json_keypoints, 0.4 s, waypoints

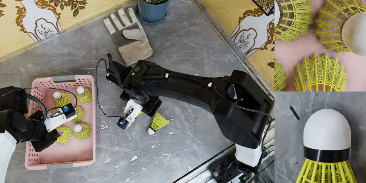R 327 -114 26, -2 -1 -100, 88 47 -2, 82. L 368 179 74, 0 -20 -98, -100 -9 2, 24. Camera 159 -3 745, 28 -16 -95, -49 -87 0
{"right": {"points": [329.4, -112.5, 145.7, 282.2, -138.2, 26.8, 372.4, -90.0, 24.6]}, "left": {"points": [368.4, 202.0, 191.4, 346.4, 176.7, 74.1, 390.5, 180.5, 73.4]}}

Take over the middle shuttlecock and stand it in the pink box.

{"right": {"points": [328.2, -111.5, 149.5, 284.7, -136.2, 30.2, 369.8, -89.9, 28.9]}, "left": {"points": [369.2, 203.2, 193.9, 336.8, 176.6, 76.8, 402.3, 182.9, 75.7]}}
